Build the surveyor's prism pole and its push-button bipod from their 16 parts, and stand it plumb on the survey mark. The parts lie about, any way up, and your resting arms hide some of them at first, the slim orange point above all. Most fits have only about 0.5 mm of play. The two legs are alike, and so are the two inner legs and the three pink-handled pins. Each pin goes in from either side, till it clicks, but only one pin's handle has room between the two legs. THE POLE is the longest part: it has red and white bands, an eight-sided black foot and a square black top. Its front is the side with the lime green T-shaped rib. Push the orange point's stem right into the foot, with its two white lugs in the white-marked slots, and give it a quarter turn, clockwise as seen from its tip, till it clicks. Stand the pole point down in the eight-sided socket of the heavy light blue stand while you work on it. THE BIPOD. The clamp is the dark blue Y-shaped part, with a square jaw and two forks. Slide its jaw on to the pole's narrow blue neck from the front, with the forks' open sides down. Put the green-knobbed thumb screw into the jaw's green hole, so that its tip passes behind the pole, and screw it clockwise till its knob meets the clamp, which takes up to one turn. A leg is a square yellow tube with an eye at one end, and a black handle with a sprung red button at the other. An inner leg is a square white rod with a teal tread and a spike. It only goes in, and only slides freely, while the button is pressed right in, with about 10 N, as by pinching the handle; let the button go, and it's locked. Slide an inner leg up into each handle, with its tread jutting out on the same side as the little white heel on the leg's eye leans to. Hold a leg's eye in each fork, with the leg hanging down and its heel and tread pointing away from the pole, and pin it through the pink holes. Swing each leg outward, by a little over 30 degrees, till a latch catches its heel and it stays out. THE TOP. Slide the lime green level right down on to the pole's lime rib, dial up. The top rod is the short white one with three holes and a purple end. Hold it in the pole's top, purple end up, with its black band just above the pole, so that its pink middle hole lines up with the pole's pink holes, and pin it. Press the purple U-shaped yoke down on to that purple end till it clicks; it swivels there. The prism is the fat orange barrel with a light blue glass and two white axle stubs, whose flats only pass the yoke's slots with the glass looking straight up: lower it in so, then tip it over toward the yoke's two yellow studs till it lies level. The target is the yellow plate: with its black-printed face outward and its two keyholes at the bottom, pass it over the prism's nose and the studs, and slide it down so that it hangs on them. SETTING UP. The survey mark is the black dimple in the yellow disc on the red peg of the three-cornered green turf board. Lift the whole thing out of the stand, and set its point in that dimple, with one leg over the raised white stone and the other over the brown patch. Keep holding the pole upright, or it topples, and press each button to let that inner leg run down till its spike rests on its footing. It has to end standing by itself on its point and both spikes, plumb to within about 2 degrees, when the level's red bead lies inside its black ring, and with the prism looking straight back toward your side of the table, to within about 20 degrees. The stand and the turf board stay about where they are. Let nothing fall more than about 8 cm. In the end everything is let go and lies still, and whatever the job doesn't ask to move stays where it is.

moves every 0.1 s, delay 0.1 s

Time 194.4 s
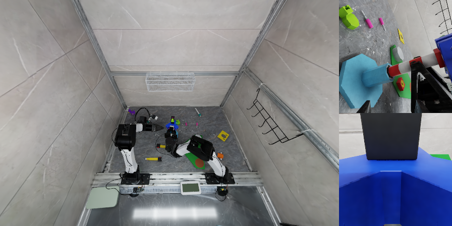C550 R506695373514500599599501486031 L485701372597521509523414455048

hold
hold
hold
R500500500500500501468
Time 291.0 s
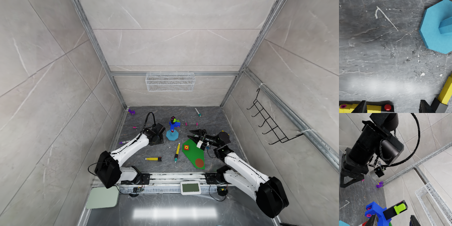C550 R531653332404493528522417552037 L476696341507595532598488516056

R498521491474500497500 L473469528509493496500
R498520492476499498500 L477472524508495497500
R497521493474499498500 L482474519508496497500
R496521493472499498500 L486476516507497498500
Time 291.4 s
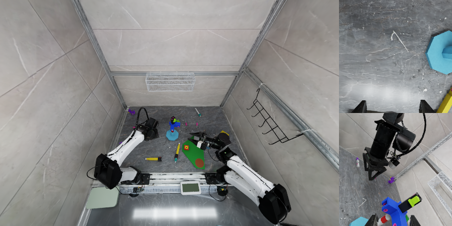C550 R532657330405501531522430568037 L466690349505593537596485525056

R494521493469499498500 L492480511506499498500
R493519493469499498500 L497483507506500498500
R492516494469499498500 L500486504505501498500
R492510493470499499500 L501487504505501498500
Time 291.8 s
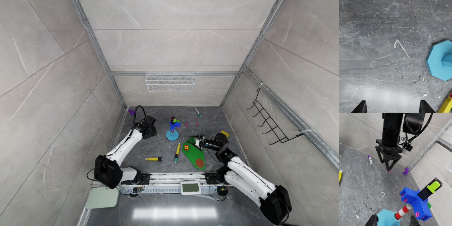C550 R531665328406513531521451585037 L464688351505592539595484527056

R492507493471500499500 L500487504505501498500
R492506493471500499500 L500487504505501498500
R492508493471500499500 L500488504504500499500
R492508493471501499500 L501491504504500499500
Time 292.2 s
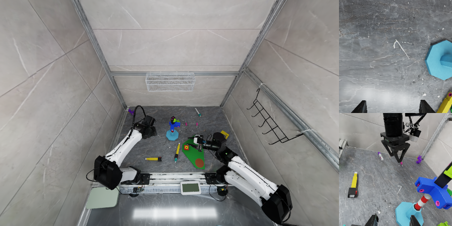C550 R530668326407522529523474594037 L464687351506591541595483526056

R492508493472501498500 L501495503
R492505493475501498500
R493502495479501499500
R493502494481501499500
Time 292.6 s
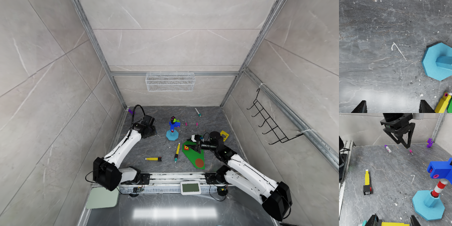C550 R529673325409532525525497597037 L464685352506591542595482525056

R493502494482501499500
R493500494482501499500
R493496496487500500500
R494494496491499501500
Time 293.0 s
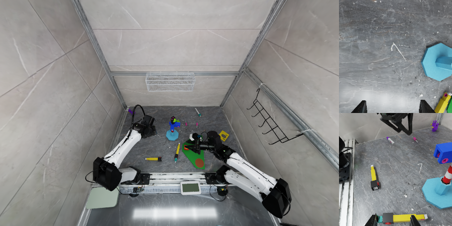C550 R528676324411539523529510595037 L464685352507590542595481525056

R494492496495498502500
R494490497498497502500
R494489497499497503500
R494489497500497503500 L499502499
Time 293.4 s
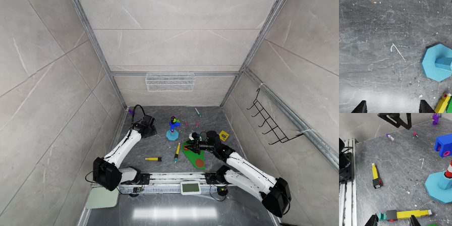C550 R528677324411541522530515594037 L464685352507590543595481525056

R494490497500497503500 L499502499
R496493497500497502500 L500502499
R497495498500498502500
R498497498 L500502499
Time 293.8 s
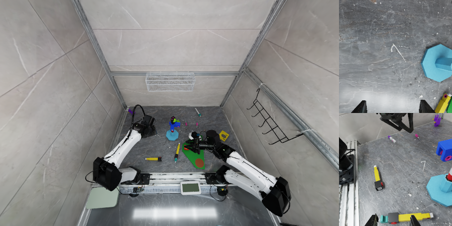C550 R527675324411540521529516594037 L464685352506590543595481525056

R499498499
hold
hold
R498504499494501498500
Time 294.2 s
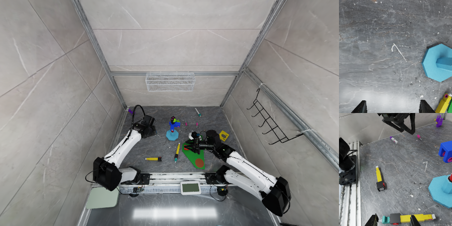C550 R527675323410539519528517595037 L464685352506590543595482525056

R497509498486503496500
R496513496479505494500
R498517495475507492500
R500521495474509490500
